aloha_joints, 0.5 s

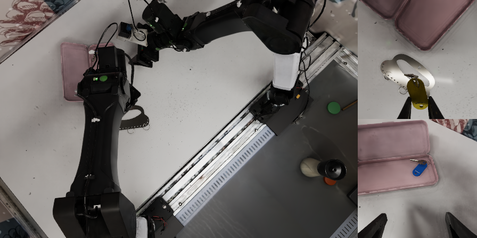R joints 23 113 60 14 -18 -14, 439 -52 55, 54 59 -60, 73 -69 -2, 82. L joints -37 108 86 -62 -7 -42, 311 92 96, 15 5 -99, 9 -99 -4, 23. Camera 86 73 770, 11 -11 -99, -69 -73 0
[-0.643, 1.889, 1.501, -1.081, -0.125, -0.734, 0.25, 0.410, 1.980, 1.055, 0.250, -0.318, -0.243, 0.89]

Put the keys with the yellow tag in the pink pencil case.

[-0.417, 2.288, 2.078, -1.201, 0.055, 0.346, 0.08, 0.410, 1.980, 1.055, 0.250, -0.318, -0.243, 0.89]
